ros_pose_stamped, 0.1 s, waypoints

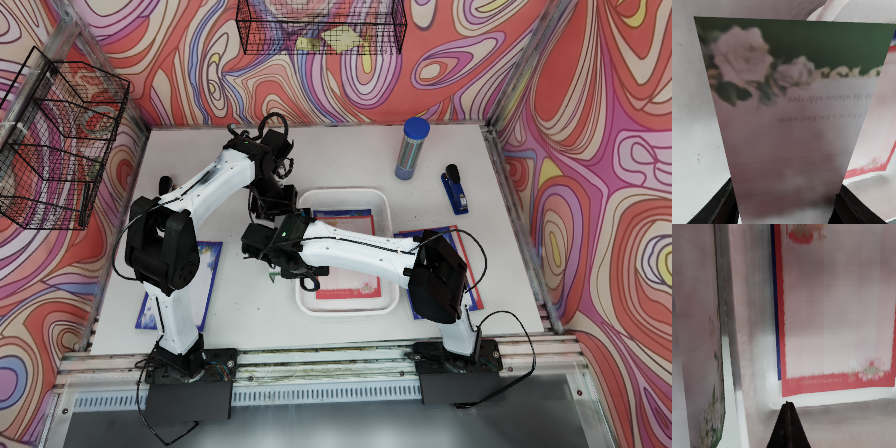R 197 28 124, 29 -13 -95, -2 -99 12, 0. L 330 96 116, -4 -22 -98, -4 -98 22, 51. Camera -128 -10 900, 49 -3 -87, -3 -100 1
right_pose: {position: {x: 0.1966, y: 0.0278, z: 0.1238}, orientation: {x: 0.987, y: -0.003, z: 0.147, w: 0.063}}
right_gripper: {position: 0.0000}
left_pose: {position: {x: 0.3300, y: 0.0956, z: 0.1163}, orientation: {x: 0.994, y: -0.023, z: -0.017, w: 0.109}}
left_gripper: {position: 0.0506}

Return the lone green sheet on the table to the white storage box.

right_pose: {position: {x: 0.1950, y: -0.0251, z: 0.1416}, orientation: {x: 0.986, y: -0.002, z: 0.156, w: 0.061}}
left_pose: {position: {x: 0.3193, y: 0.0515, z: 0.1514}, orientation: {x: 0.995, y: -0.028, z: -0.009, w: 0.096}}
left_gripper: {position: 0.0446}
